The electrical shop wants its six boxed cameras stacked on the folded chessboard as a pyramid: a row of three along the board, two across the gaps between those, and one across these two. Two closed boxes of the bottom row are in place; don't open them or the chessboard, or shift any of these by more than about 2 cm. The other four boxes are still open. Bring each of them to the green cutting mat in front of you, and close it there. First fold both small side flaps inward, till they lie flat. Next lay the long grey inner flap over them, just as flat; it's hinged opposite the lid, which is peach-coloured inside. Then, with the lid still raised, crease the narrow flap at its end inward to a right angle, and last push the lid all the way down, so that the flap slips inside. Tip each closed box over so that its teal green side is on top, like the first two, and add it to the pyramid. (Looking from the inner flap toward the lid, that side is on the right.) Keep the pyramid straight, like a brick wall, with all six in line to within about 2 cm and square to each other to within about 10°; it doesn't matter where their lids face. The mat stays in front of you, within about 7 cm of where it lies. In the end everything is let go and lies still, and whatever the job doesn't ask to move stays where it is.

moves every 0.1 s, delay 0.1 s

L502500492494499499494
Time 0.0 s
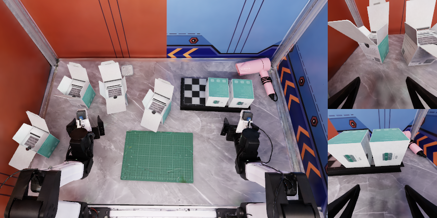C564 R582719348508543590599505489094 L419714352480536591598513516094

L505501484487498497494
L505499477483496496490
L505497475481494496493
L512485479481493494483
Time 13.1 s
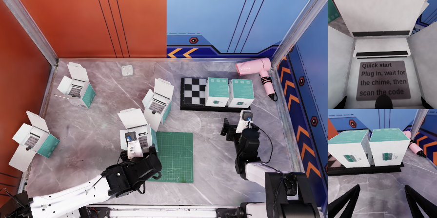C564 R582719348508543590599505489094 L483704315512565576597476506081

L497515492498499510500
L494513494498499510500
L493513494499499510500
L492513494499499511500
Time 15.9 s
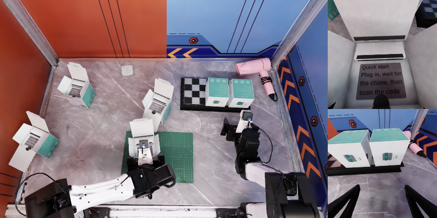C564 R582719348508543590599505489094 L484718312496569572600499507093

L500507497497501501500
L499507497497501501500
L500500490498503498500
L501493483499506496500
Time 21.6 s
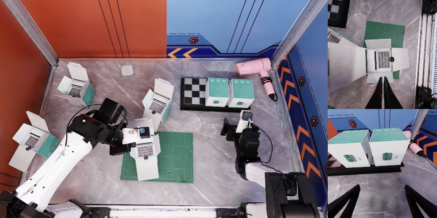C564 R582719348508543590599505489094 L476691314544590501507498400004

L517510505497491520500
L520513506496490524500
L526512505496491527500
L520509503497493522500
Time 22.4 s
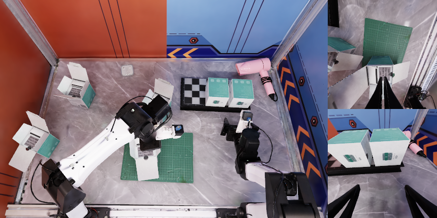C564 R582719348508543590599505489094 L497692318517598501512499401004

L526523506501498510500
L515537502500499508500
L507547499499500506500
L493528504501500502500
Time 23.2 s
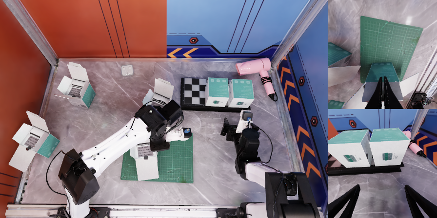C564 R582719348508543590599505489094 L497703320515599500511498401004

L482510502508502480500
L486520495503503485500
L491520493500503488500
L493498493501504486500
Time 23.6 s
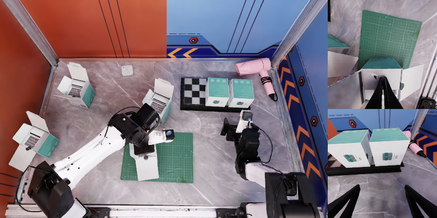C564 R582719348508543590599505489094 L488707317529596500511497401004

L488481490501504483500
L480472488501504483500
L477466488502504483500
L473474486501504486500
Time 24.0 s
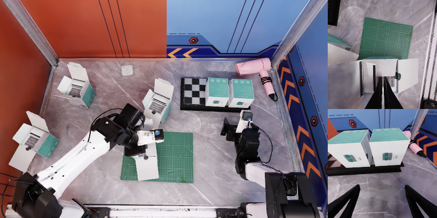C564 R582719348508543590599505489094 L482700316545589502510497401004

L468485484500505490500
L467490489501504491500
L469490496504502490500
L477506502505500490500
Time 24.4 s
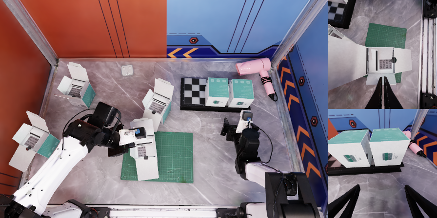C564 R582719348508543590599505489094 L470694316555583505511499401004

L484523504505497490500
L493530504504498491500
L514521508503499493500
L533507511505500494500
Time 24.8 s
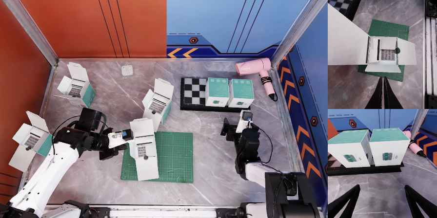C564 R582719348508543590599505489094 L465702315560579508515498401004

L546503512503499495500
L541515506500499497500
L530525505498498499500
L516529499496499501500
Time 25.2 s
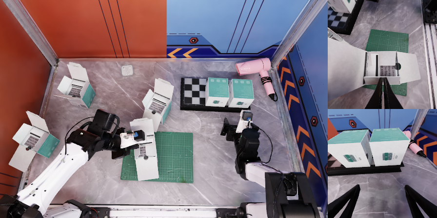C564 R582719348508543590599505489094 L478703316565576507510500400004

L507529492495500502500
L492505486497502497500
L481482482500503491500
L476483478500502491500
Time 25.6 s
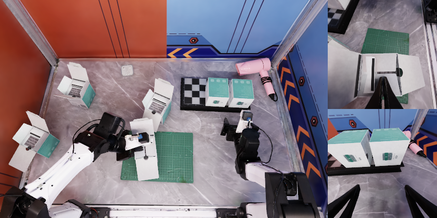C564 R582719348508543590599505489094 L477706314566575504509497400004

L479489479501501491500
L487502479499502494500
L491509482497501496500
L493508487498501496500
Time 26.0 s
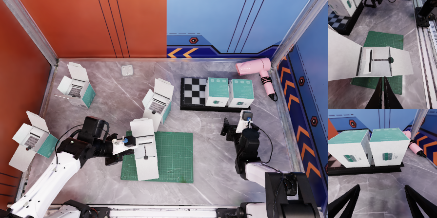C564 R582719348508543590599505489094 L471703310571570506511498401004

L494504490500500496500
L493503491500500496500
L494503491500500497500
L494504491500500497500
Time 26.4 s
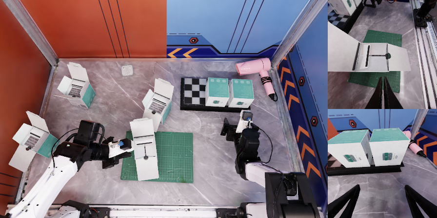C564 R582719348508543590599505489094 L468703309574567508512498401004

L496504492
L498504493
L500503495
L501504494
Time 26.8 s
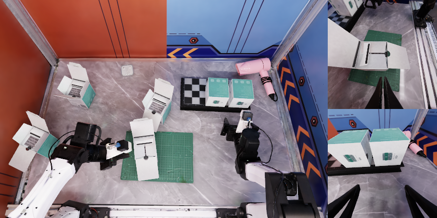C564 R582719348508543590599505489094 L467703308574566508512498401004

L500504495
L500504495
L500502497
L500501498
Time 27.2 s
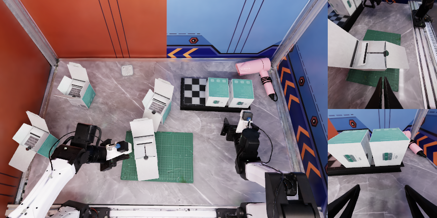C564 R582719348508543590599505489094 L467704307575566507512497401004

hold
hold
hold
hold
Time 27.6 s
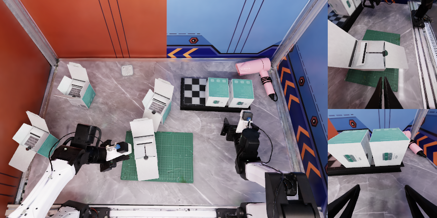C564 R582719348508543590599505489094 L467704306575566507512497401004

L508506495504501494500
L516513490508501487500
L517522482508501484500
L517521482508501483500
L514519488508498484500
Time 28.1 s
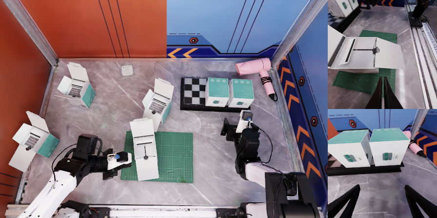C564 R582719348508543590599505489094 L469714298582557508511499401004

L512519491508495485500
L520510503507494488500
L528501514506493492500
L531500513501496496500
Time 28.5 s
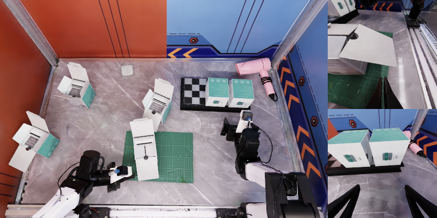C564 R582719348508543590599505489094 L473723292587548509511498401004

L527509504496497500500
L517510501496497501500
L506500502495497503500
L498488506496496503500
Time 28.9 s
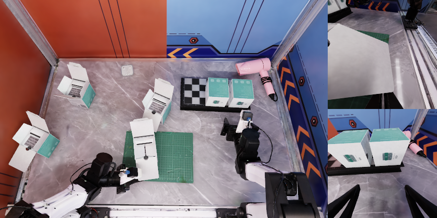C564 R582719348508543590599505489094 L479726289587550504509493401004

L498476503496497503500
L500470499497498503500
L501465497498500502500
L500463499499500502500
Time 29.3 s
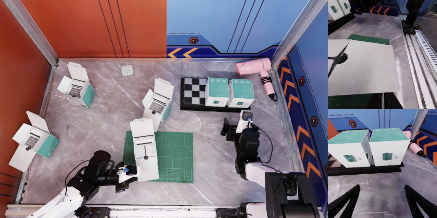C564 R582719348508543590599505489094 L480716290587548506509495401004

L500463510500501501500
L500463519502502500500
L497473530501500502500
L494482536500499503500
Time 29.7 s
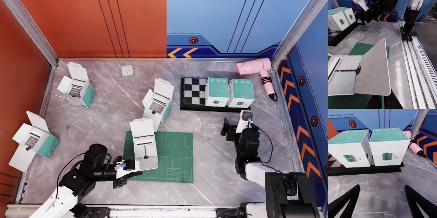C564 R582719348508543590599505489094 L479704295588548507509496401004

L497489540499499511500
L500490542500500518500
L503492531501500517500
L502504531502499519500
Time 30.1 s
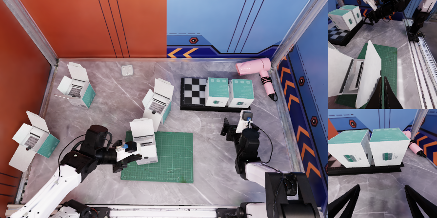C564 R582719348508543590599505489094 L480698309582556508511497401004

L502518530500499521500
L502519528500499518500
L504520524501499516500
L506520516502500514500
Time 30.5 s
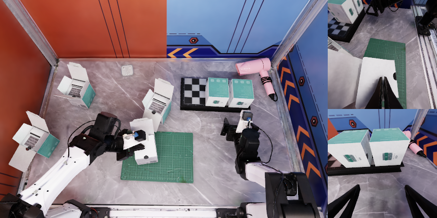C564 R582719348508543590599505489094 L481703316573568507511497401004

L508521508500503510500
L506521501499504506500
L492501500499503500500
L481486500500502495500
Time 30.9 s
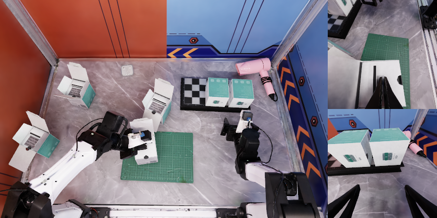C564 R582719348508543590599505489094 L483707316569572503508497400004

L475477499500502492500
L474470499502502490500
L479468499502504489508
L481470503501504488508
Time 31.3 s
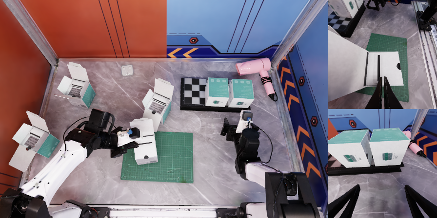C564 R582719348508543590599505489094 L473701318575566504510496401007

L480470510502503488513
L479471514502501488509
L486472525505501489510
L494472534507501489505
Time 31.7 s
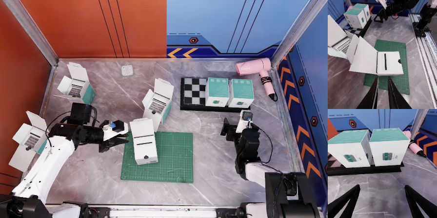C564 R582719348508543590599505489094 L465692324582557509511499401022

L499473535508502490508
L499474534507501491506
L499482523505501494500
L501490513503501496500
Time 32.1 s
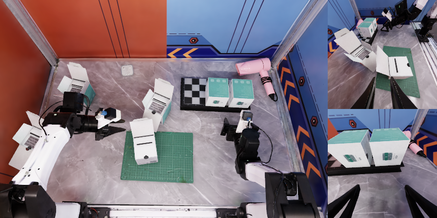C564 R582719348508543590599505489094 L464684334586549513512506401030

L502497505
L502499504
L501500504
L501500504
